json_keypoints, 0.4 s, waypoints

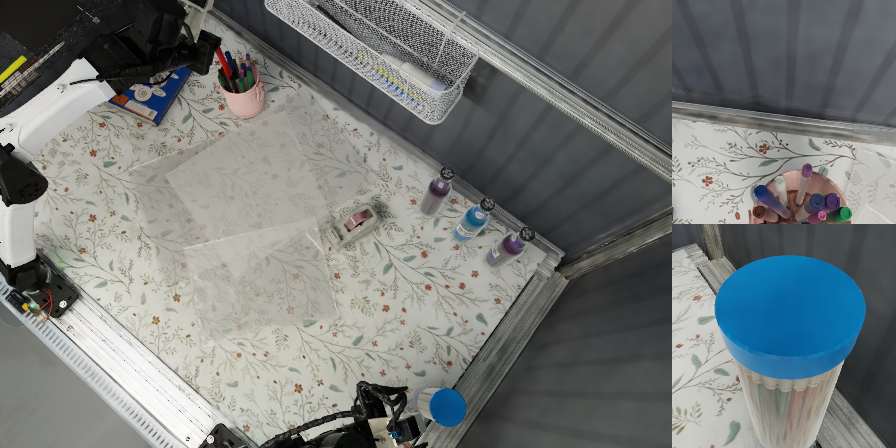R 274 -484 170, 76 -50 -42, -55 -84 -1, 91. L 601 257 250, 78 10 -62, 13 -99 1, 13. Camera 244 -343 1120, 23 18 -96, 62 -78 0
{"right": {"points": [183.1, -424.1, 220.4, 304.7, -437.6, 170.5, 243.9, -530.0, 169.9]}, "left": {"points": [507.2, 245.2, 323.8, 602.9, 240.6, 249.6, 598.7, 273.0, 249.4]}}

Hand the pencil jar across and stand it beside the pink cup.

{"right": {"points": [183.2, -423.8, 221.4, 305.2, -437.1, 172.0, 243.9, -530.2, 171.5]}, "left": {"points": [497.1, 244.8, 352.1, 592.2, 242.2, 277.5, 588.6, 270.7, 277.4]}}
